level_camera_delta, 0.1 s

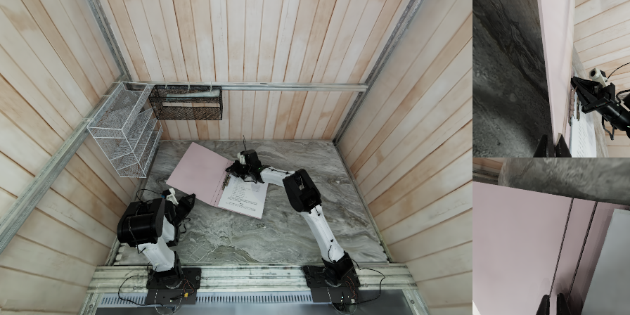R -42 854 631, -79 50 35, 53 85 1, 6. L -202 823 450, 36 29 88, 47 -88 9, 8. Camera 876, 0 76 65, 100 -1 0

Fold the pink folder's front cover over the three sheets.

R499500499499499501494 L498507498496499499492
